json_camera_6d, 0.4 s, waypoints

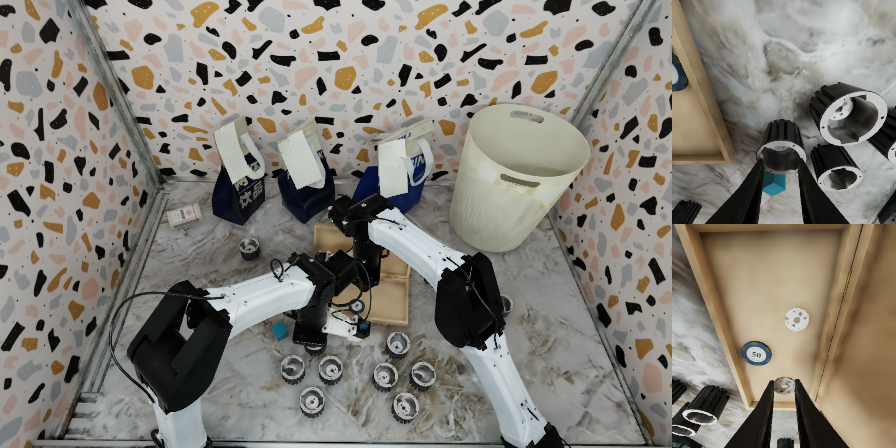R 66 140 939, 2 66 75, 13 -75 65, 23. L -48 240 856, -3 62 79, -13 78 -61, 35. Camera 868, 2 -63 -78
{"right": {"position": [0.066, 0.140, 0.939], "rotation": [-0.992, -0.086, 0.095, 0.127, -0.749, 0.650], "gripper": 0.023}, "left": {"position": [-0.048, 0.240, 0.856], "rotation": [0.991, 0.117, -0.060, -0.129, 0.779, -0.614], "gripper": 0.035}}

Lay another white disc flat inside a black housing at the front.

{"right": {"position": [0.117, 0.147, 0.900], "rotation": [-0.991, -0.115, 0.067, 0.132, -0.776, 0.616], "gripper": 0.013}, "left": {"position": [-0.088, 0.205, 0.853], "rotation": [0.993, 0.106, -0.058, -0.119, 0.780, -0.615], "gripper": 0.034}}
